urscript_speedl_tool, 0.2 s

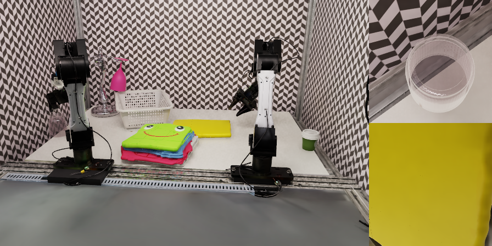R 226 441 1367, -63 76 18, 76 65 -7, 40. L -511 396 1269, -51 73 45, 67 1 75, 88. Camera 541, 0 34 94, 100 0 0

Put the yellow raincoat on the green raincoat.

speedl(in_tool([0.005, 0.002, 0.001, 0.01, 0.02, -0.04]), a=5) # right
rq_move(146) # right
speedl(in_tool([0.000, 0.000, 0.000, 0.00, 0.00, 0.00]), a=5) # left
rq_move(3) # left
